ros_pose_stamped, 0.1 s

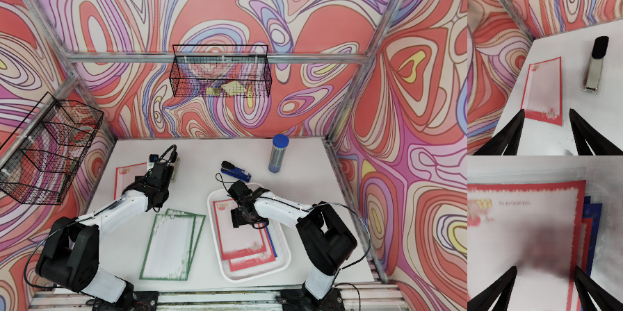R 275 -105 27, 20 3 -98, 18 -98 0, 85. L 394 287 132, 64 52 -56, 30 -85 -44, 66. Camera -99 -41 883, 64 -1 -77, -1 -100 0
right_pose: {position: {x: 0.2745, y: -0.1051, z: 0.0273}, orientation: {x: -0.991, y: -0.091, z: -0.101, w: 0.008}}
right_gripper: {position: 0.0847}
left_pose: {position: {x: 0.3940, y: 0.2872, z: 0.1321}, orientation: {x: -0.883, y: -0.055, z: -0.381, w: 0.270}}
left_gripper: {position: 0.0663}

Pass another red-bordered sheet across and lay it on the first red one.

right_pose: {position: {x: 0.2640, y: -0.1094, z: 0.0239}, orientation: {x: -0.991, y: -0.102, z: -0.084, w: -0.021}}
right_gripper: {position: 0.0792}
left_pose: {position: {x: 0.3942, y: 0.2874, z: 0.1321}, orientation: {x: -0.883, y: -0.055, z: -0.381, w: 0.270}}
left_gripper: {position: 0.0673}
